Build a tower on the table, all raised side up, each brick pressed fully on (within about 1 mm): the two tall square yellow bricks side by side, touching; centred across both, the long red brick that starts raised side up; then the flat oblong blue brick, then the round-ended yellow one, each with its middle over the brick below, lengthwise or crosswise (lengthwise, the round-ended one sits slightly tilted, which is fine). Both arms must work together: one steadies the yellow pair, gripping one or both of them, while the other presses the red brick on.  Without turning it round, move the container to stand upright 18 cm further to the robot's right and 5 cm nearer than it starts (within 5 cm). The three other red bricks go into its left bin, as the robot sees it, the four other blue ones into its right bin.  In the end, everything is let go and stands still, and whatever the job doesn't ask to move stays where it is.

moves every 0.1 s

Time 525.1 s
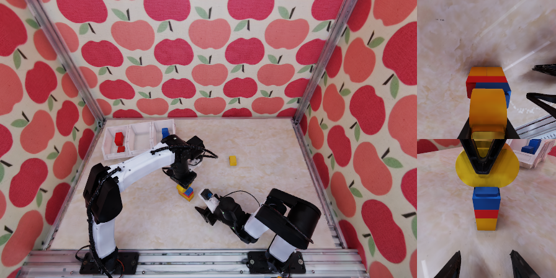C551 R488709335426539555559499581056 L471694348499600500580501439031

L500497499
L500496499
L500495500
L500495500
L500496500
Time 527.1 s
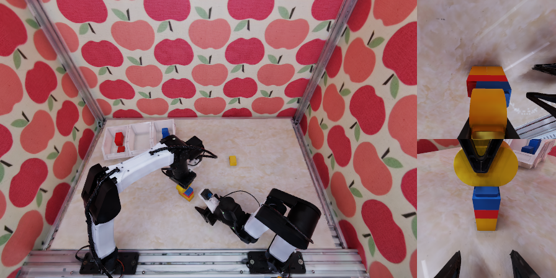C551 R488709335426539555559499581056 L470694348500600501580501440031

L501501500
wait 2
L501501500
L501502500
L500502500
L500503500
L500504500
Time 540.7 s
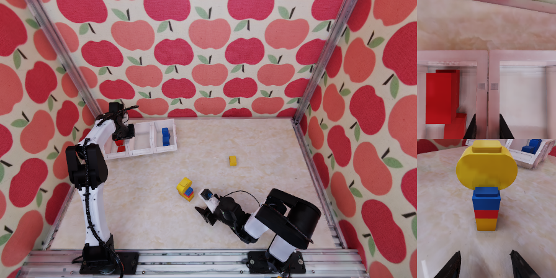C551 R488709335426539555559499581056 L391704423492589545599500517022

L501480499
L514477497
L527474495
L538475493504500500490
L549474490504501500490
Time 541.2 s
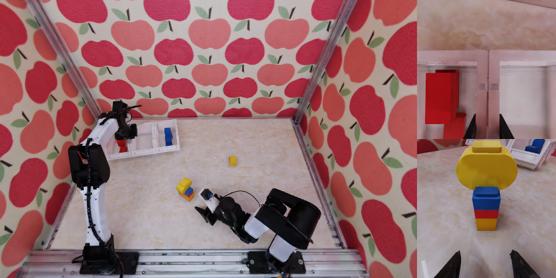C551 R488709335426539555559499581056 L397703422492591542598500517022

L540473489504501500490
L537472488505500501490
L535472488505499500490
L526472490506498501490
L530473490506498501490
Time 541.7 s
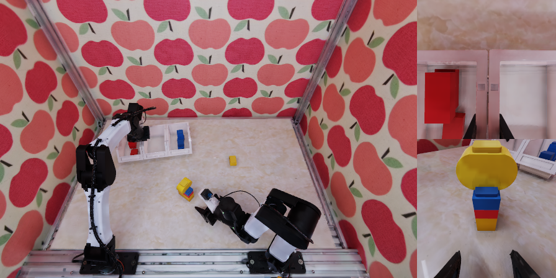C551 R488709335426539555559499581056 L412703418493591540599501515022

L536474489506499500490
L530474491506499500490
L534475490506499500490
L534476489506499500490
L527476490506498501490
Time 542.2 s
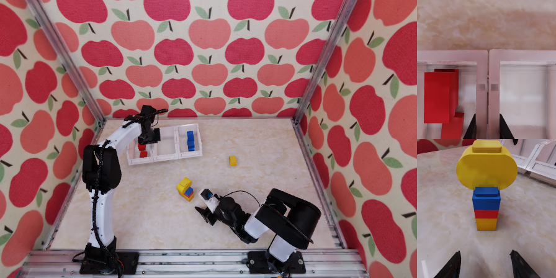C551 R488709335426539555559499581056 L426703415493591540599500515022

L526478491506499501490
L522480492506499501490
L518481492506498500490
L515481493506498501490
L510481494505499501490
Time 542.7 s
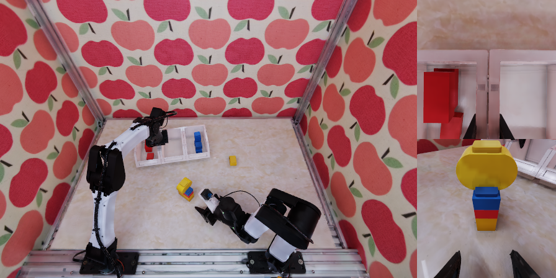C551 R488709335426539555559499581056 L434704413493591541599500516022

L507484495505500501490
L505486496505500501490
L505489496505500501490
L505489496504500501490
L505493497504500501490
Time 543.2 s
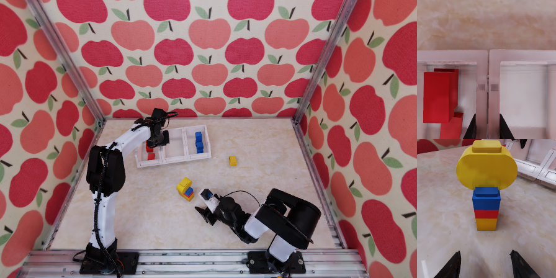C551 R488709335426539555559499581056 L435704412493590542599500516022

L504496497503500501490
L504498497503500501490
L504498497503500501490
L504497497503500501490
L504498497
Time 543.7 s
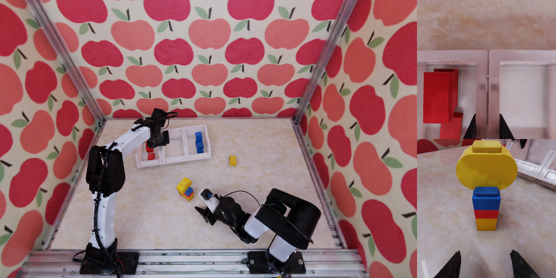C551 R488709335426539555559499581056 L435704412493590543599500516022

L504498497
L504497497
L504498498
L504498498501500500523
L503499498501500500523
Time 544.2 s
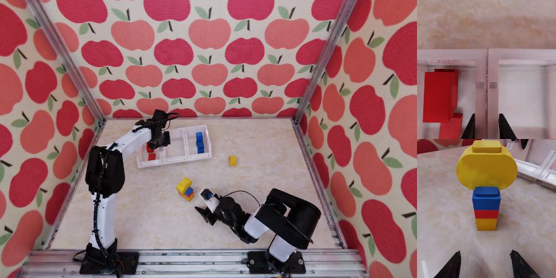C551 R488709335426539555559499581056 L437704411493589545599500516034

L500497499500500500518
L495494502
L494493503
L494493503
L494493503
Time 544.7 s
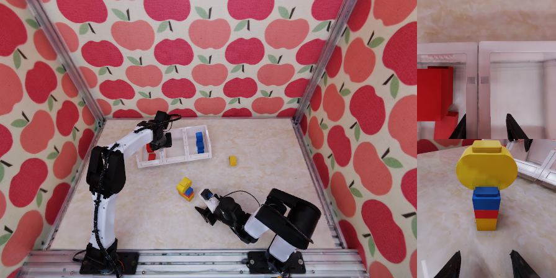C551 R488709335426539555559499581056 L438705411493589545599501515043

L496494502
L498496500
L500498499
L501498499
L501498499
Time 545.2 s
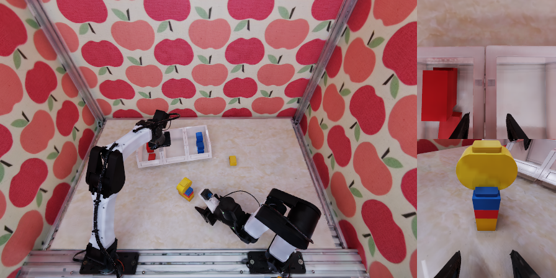C551 R488709335426539555559499581056 L437704411492589544599501516043

L502498500
L501498500
L501498500
L501498500
hold
hold
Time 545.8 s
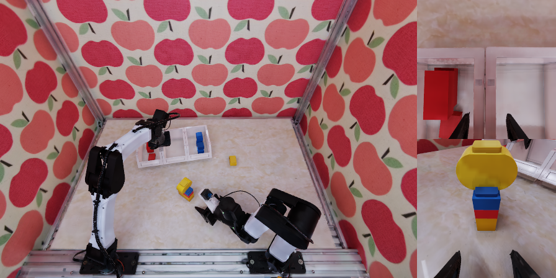C551 R488709335426539555559499581056 L437703411492589545599501516043

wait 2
L501493498
L502486496
L502478494
L502473493
L500471486500501500500
L498472480499503500500
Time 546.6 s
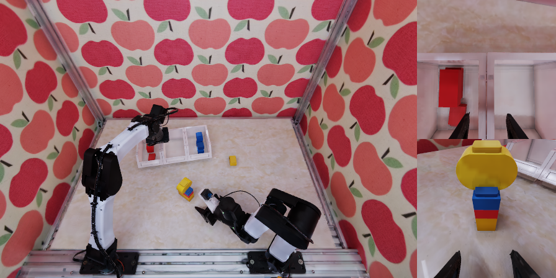C551 R488709335426539555559499581056 L436693410493588547599499516043

L494479469497505500500
L493488463496507500500
L493500462494508500500
L495505469494508500500
L496511476495507500500
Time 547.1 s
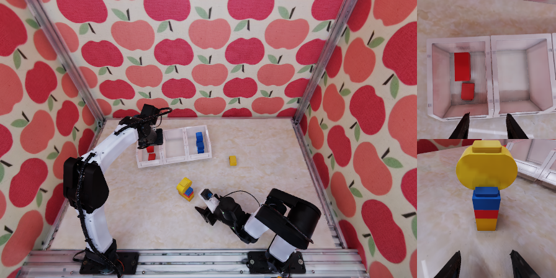C551 R488709335426539555559499581056 L434684398497588547599498510043

L495514480496506500500
L495515484496505500500
L497511490498504500500
L498509493499504499500
L498510492499504499500
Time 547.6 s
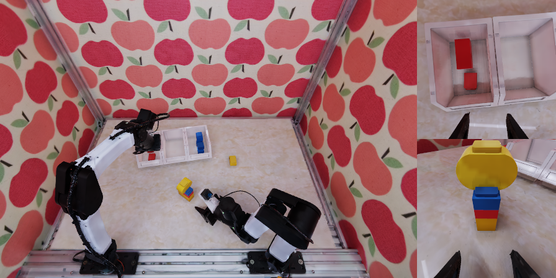C551 R488709335426539555559499581056 L433686392499590544600498506043

L497510492499504499500
L497510493499504500500
L498509496
L499508498
L500508500
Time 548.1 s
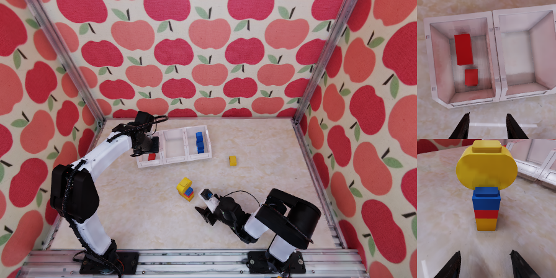C551 R488709335426539555559499581056 L432686390500590545600498503043

L499509500
L499509500
L499509500
L499507499
L500505500
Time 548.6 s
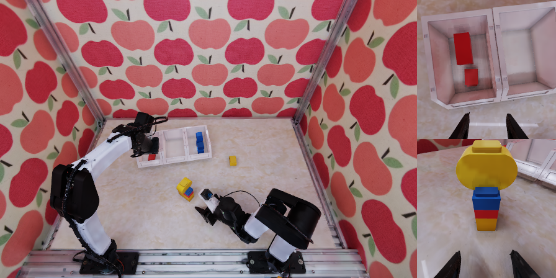C551 R488709335426539555559499581056 L432688389501590544600498502043

L501504500
L500503500
L500503500
L500502500
hold
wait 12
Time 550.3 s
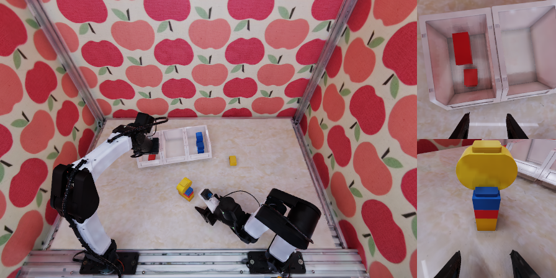C551 R488709335426539555559499581056 L432688390501590544600498502043

hold
hold
hold
hold
hold
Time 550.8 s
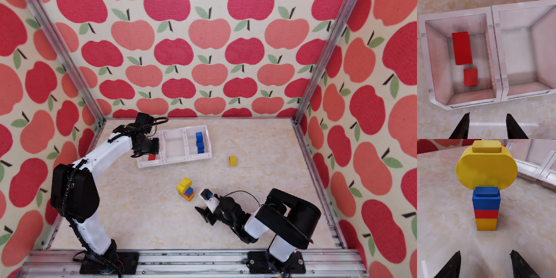C551 R488709335426539555559499581056 L432689390501590544600498502043

done
